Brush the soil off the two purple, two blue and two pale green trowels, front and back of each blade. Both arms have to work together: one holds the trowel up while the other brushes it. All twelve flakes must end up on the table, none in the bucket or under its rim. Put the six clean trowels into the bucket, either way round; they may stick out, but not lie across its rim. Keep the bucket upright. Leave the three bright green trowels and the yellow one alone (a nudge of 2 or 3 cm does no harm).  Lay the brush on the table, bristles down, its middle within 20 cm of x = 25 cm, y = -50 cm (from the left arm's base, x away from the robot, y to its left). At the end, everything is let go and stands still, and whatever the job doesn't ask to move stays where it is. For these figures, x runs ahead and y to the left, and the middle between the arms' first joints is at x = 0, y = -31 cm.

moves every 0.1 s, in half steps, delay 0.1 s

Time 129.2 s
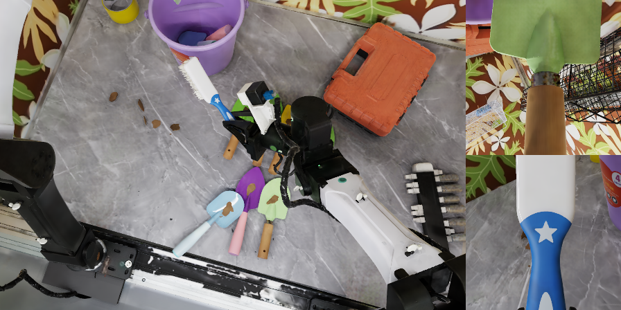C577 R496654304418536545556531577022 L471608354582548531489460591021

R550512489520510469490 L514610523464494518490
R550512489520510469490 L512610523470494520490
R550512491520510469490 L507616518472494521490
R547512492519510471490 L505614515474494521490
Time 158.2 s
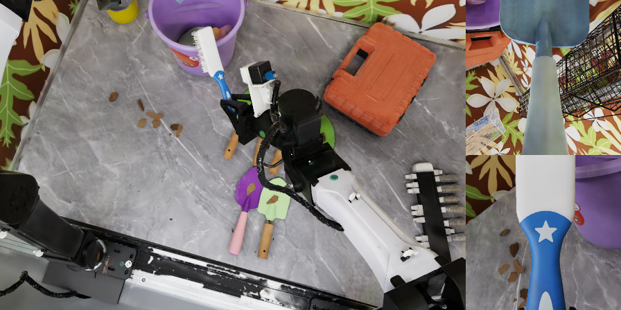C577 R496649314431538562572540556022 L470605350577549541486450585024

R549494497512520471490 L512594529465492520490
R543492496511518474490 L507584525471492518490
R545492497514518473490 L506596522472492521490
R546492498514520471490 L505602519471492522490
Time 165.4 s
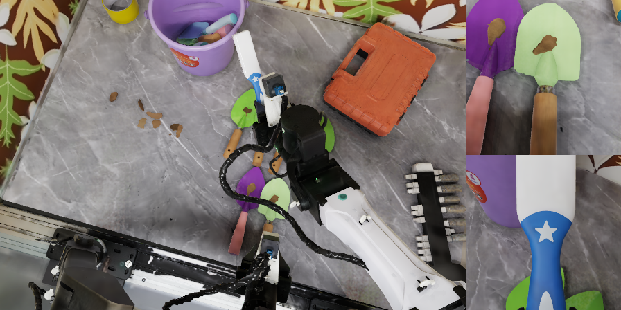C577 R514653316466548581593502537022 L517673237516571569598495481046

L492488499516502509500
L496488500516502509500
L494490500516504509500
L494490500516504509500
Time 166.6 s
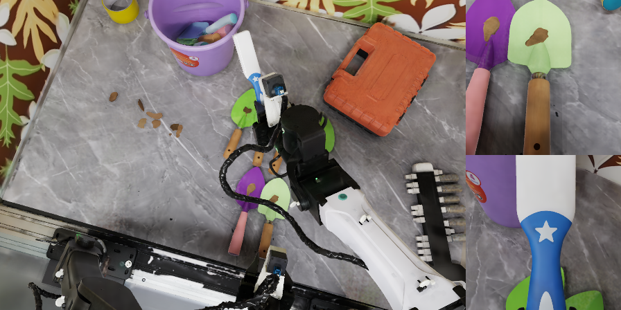C577 R514653316466548581593502537022 L517673233516567573597502477046

L495496507
L497500503
hold
hold
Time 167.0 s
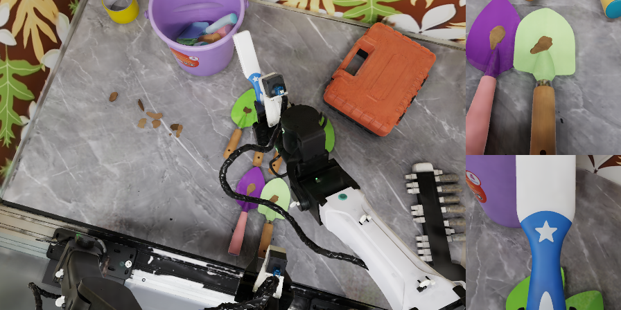C577 R514653316466548581593502537022 L517672234515565574597504477046

hold
L501522507
L501540513498504499500
L503556519
L507556518
L517540516498504495500
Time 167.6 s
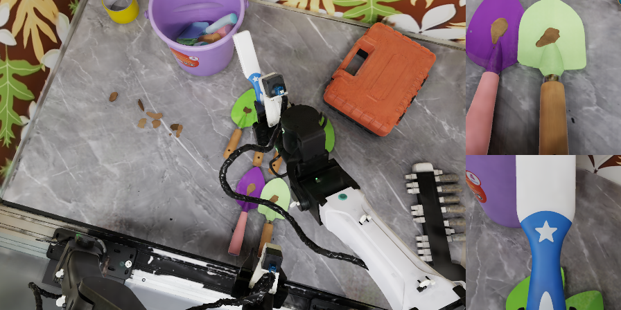C577 R514653316466548581593502537022 L515677235514565575597506476046

L517534511498504495500
L514530508498504495500
L512528507
L511524509
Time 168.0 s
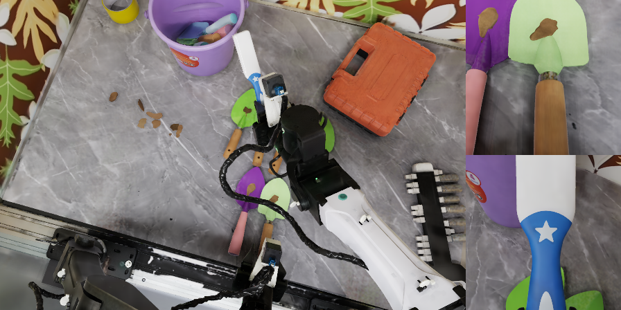C577 R514653316466548581593502537022 L516683237516565574597505475046

L511522509
L509518508
L508518508
L507520509
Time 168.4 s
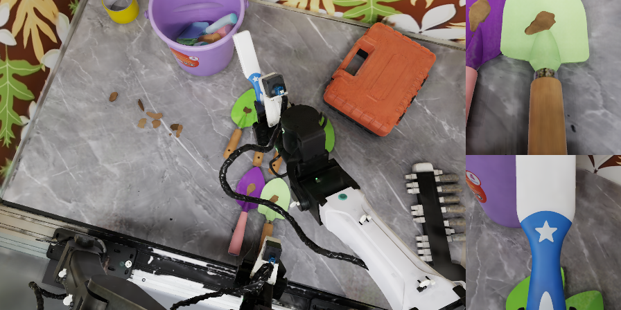C577 R514653316466548581593502537022 L516685237517565574597504474046

L505516509
L505512509
L506506507
L504504506
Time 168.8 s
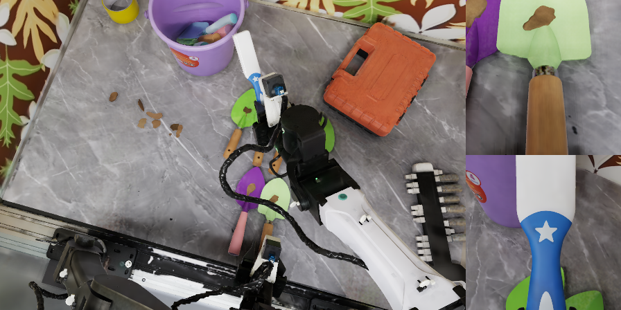C577 R514653316466548581593502537022 L517687238517565574597504474046

L504504506
L504504506
L502504505
L501502503
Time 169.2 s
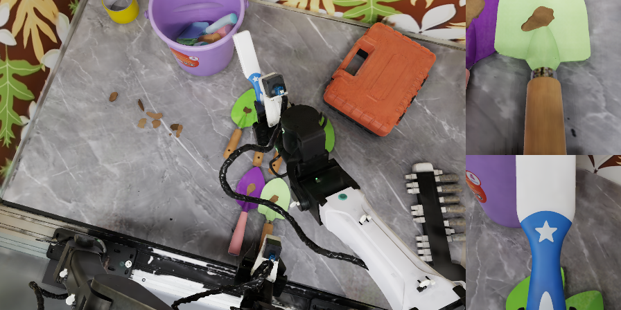C577 R514653316466548581593502537022 L517687238517565574597504474046

hold
hold
hold
hold
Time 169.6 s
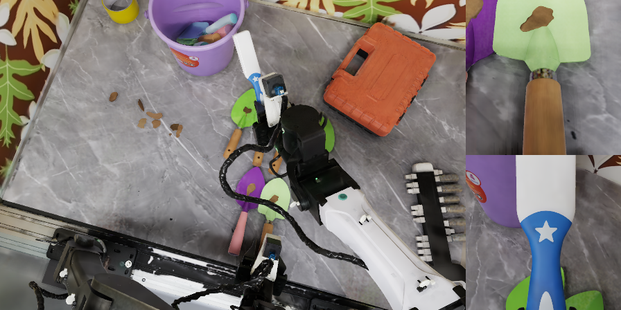C577 R514653316466548581593502537022 L517688239517566574597503474046

hold
L500498500500500500460
L500498500500500500460
L500500500500500500474
L500498500500500500479
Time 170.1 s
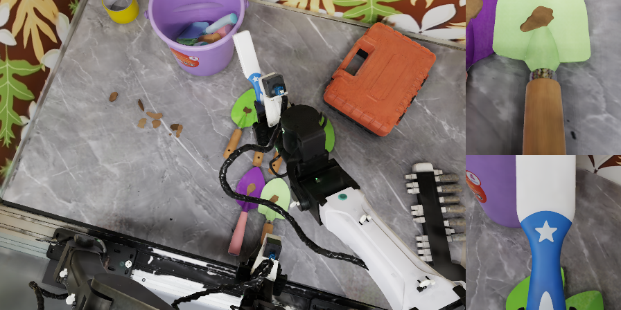C577 R514653316466548581593502537022 L517688239517566574597503474022

L500498500500500500479
L500498500500500500479
L499490493
L496480483
L495450485
L498420488
L502414490
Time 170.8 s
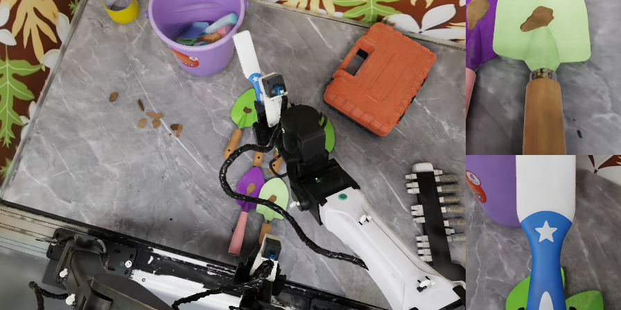C577 R514653316466548581593502537022 L516687238515565574596506474022

R488498497501490498490 L489402500498498495490
R478496495501480498490 L472400510498498495490
R476496496501480498490 L469416511
R470496494502474496490 L451432523497496497490
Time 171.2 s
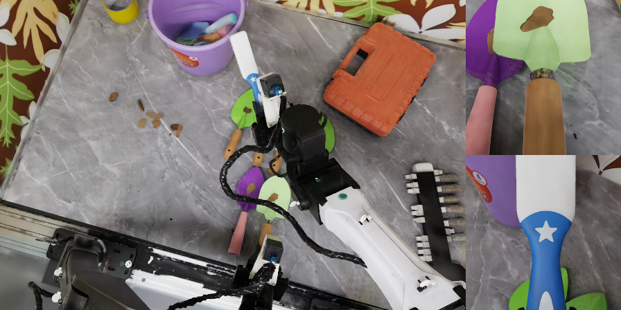C577 R512653315463548580591502541022 L515675239516565574597505474022

R465498492502472496490 L434452533
R469498491502474496490 L435466535499494502490
R465498490502472496490 L436468538498494499490
R465498490502470494490 L439470537497496497490
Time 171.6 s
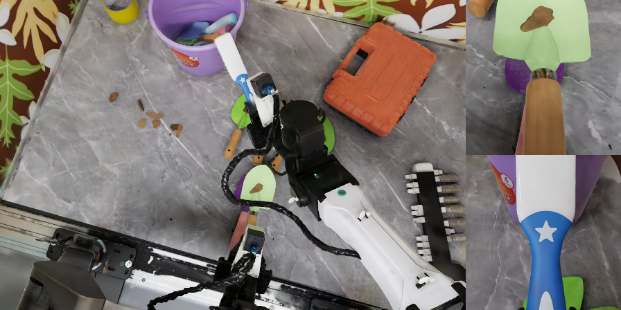C577 R508652315455548575586501551022 L506669244514565574597506477022

R467498490502472496490 L443476532
R467498490502470496490 L447472534496496494490
R464500487500468496490 L448472535494496493490
R468500489500472496490 L453478530496496494490
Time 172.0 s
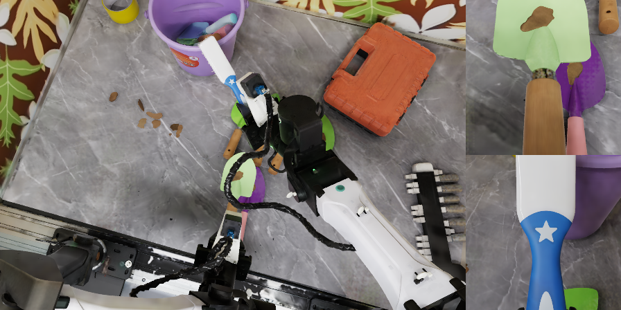C577 R503651314446547570579499561022 L495667250511565575598507479022

R469500487500472496490 L447478532496498494490
R467502486500470494490 L445480533496498494490
R469504487500472496490 L450482531495498496490
R467502486500470496490 L449478533496498494490
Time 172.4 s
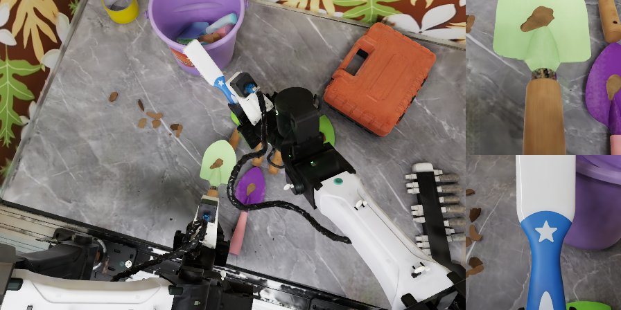C577 R498650313439548563571497570022 L485665257509566575598507482022

R466504483500468496490 L447480534495498496490
R470502483500472496490 L449484528495500496490
R468502482500470496490 L448484530495498496490
R467504482500468496490 L446484531494500498490
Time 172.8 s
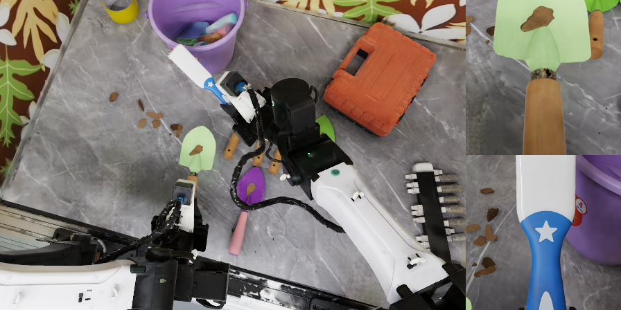C577 R494649313433548556562496578022 L475662263507566575599506485022

R468504484499472497490 L452488527494500498490
R467506482499470497490 L451486529495500496490
R462508477498468495490 L448486530494502498490
R464506478497470497490 L453490528494502498490
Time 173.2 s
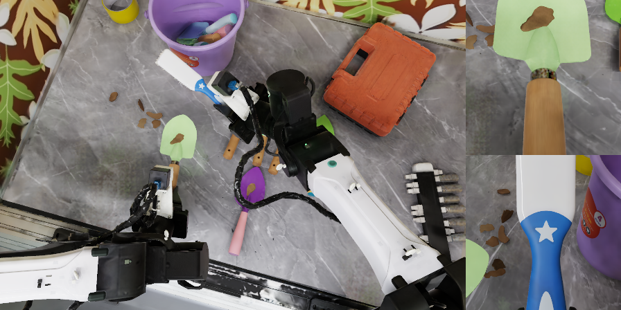C577 R490648313427548548552494585022 L465660269505566575599506488022

R454508476497468497490 L453486530495502496490
R449510472497466497490 L450488531494504498490
R453512473497468497490 L458490528496504498490
R444514472497468497490 L460488529497506497490
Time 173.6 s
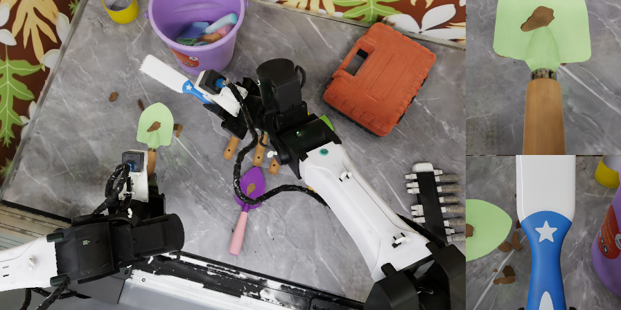C577 R484647312422549540541492591022 L453658275501567574599507493022

R436516471497468497490 L460488533497508497490
R440514472497470497490 L466488529496508494490
R434520470495474496490 L493488517499512493490
R438522472495480496490 L520490504499516493490
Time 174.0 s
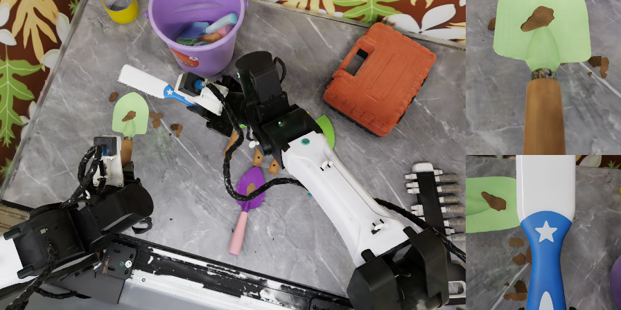C577 R475648311419549530529490595022 L443657280497568573600508497022

R440524477494484498490 L530494502499514491490
R459522478494488498490 L525494502500510489490
R468520484494492498490 L525492502501506487490
R472516488494494498490 L525492502501506487490
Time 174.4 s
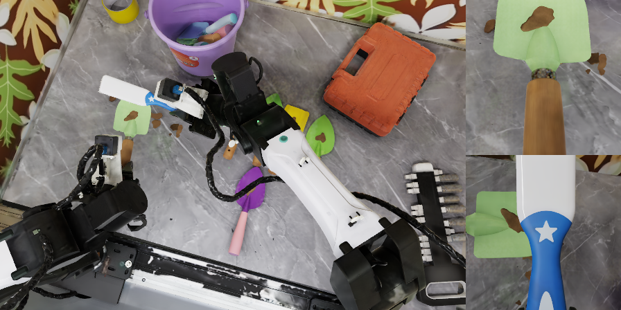C577 R467650309417550525523490597022 L443657280499569572599510492022

R470514489496496498490 L521490502503504488490
R471516488496496498490 L514492504502502490490
R475520487494498498490 L508494501502500494490
R477516492 L504496502
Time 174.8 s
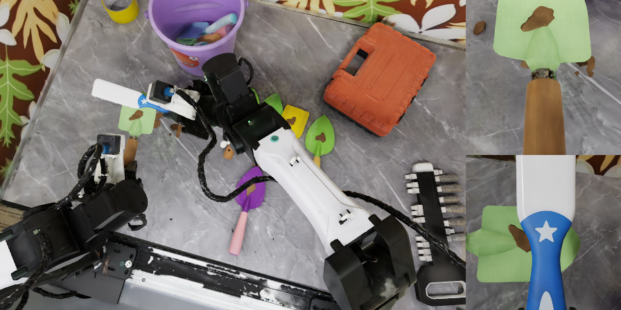C577 R463651308417550523521490597022 L445657281503569572599506490022

R478514495
R478512495
R481512494
R485510494
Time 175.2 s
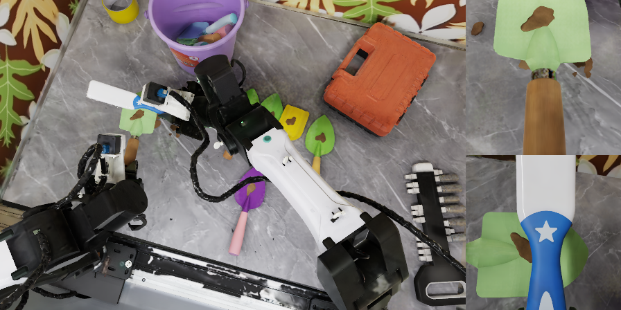C577 R460652308417551523521490597022 L446657281504569572599505490022

R492510494
R493508495
R494506493
R494506493
R493506495
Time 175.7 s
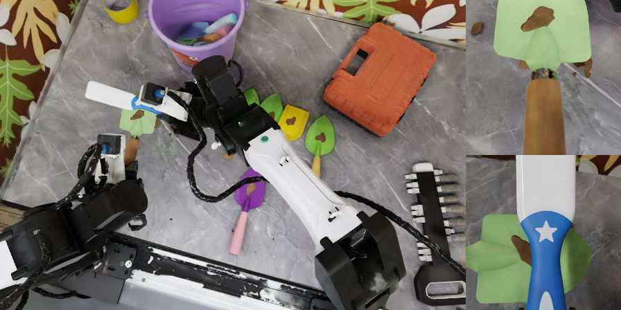C577 R460652308417551523521491597022 L446657281504569572599505490022

R495506496
R499504497
R501502498
hold
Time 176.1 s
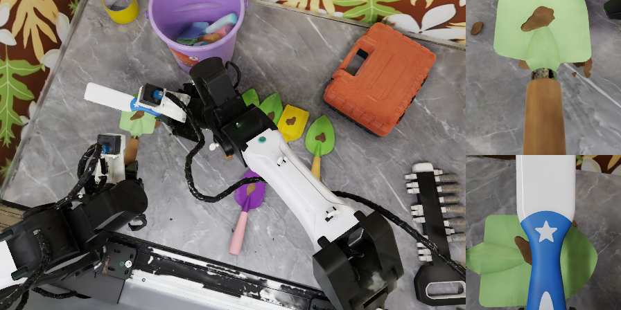C577 R459653308417551522521492597022 L446657281504569572599505490022

hold
L500470504
L502442510
L503440508
L499462502
R515512495 L503476499
